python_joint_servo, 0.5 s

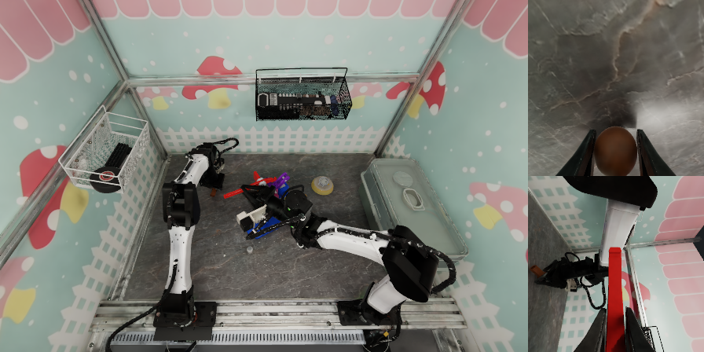R joints 51 93 56 40 -6 -84, 304 103 293, 54 84 5, 4 -8 100, 17. L joints -4 143 126 -66 3 13, 512 267 24, 13 -5 -99, -28 -96 1, 38. Camera -115 47 883, 63 -1 -78, -1 -100 0
right.servo_j([0.891, 1.627, 0.971, 0.705, -0.106, -1.469])
right.gripper.move(0.017)
left.servo_j([-0.067, 2.494, 2.206, -1.156, 0.050, 0.230])
left.gripper.move(0.038)

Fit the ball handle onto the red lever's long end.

right.servo_j([0.891, 1.627, 0.971, 0.706, -0.106, -1.469])
right.gripper.move(0.006)
left.servo_j([-0.063, 2.472, 2.225, -1.220, 0.041, 0.237])
left.gripper.move(0.036)
